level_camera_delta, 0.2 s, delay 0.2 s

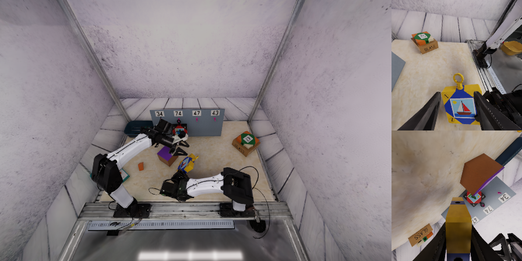R -92 769 330, -8 53 84, -68 -65 34, 30. L -59 643 413, 86 48 -16, -11 -14 -98, 56. Camera 893, 0 75 66, 100 0 0

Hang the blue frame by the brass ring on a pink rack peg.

R521516488507488469470 L509524478485500505501
